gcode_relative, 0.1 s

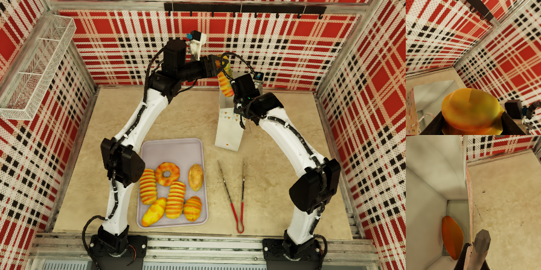R 451 -156 261, 67 -19 -72, -28 -96 0, 2. L 526 -39 387, 50 -85 -18, -57 -47 67, 52. Camera -125 15 970, 53 0 -85, 2 -100 1

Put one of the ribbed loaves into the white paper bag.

T1 G91 G1 X0.0 Y0.0 Z0.0 A0.0 B0.0 C0.0 S0.0
T2 G91 G1 X5.6 Y-8.8 Z-9.6 A0.7 B-3.5 C-1.6 S47.1
